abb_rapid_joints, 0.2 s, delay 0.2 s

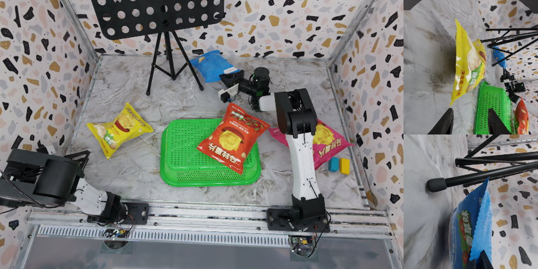R joints 13 147 91 48 -46 -92, 573 -46 69, 51 86 -10, 10 6 99, 4. L joints 86 88 38 -76 62 61, 158 418 115, 87 -34 -36, 18 -46 87, 42. Camera -138 11 851, 48 2 -88, 4 -100 0
T_ROB_R: MoveAbsJ [12.8,147.0,90.7,48.1,-45.8,-92.2], vmax, fine, tool0;
T_ROB_R: g_MoveTo 3.8;
T_ROB_L: MoveAbsJ [85.6,87.6,37.8,-75.6,62.1,60.6], vmax, fine, tool0;
T_ROB_L: g_MoveTo 42.1;

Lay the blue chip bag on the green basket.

T_ROB_R: MoveAbsJ [13.2,145.1,90.5,46.8,-45.5,-92.1], vmax, fine, tool0;
T_ROB_R: g_MoveTo 0.2;
T_ROB_L: g_MoveTo 42.0;
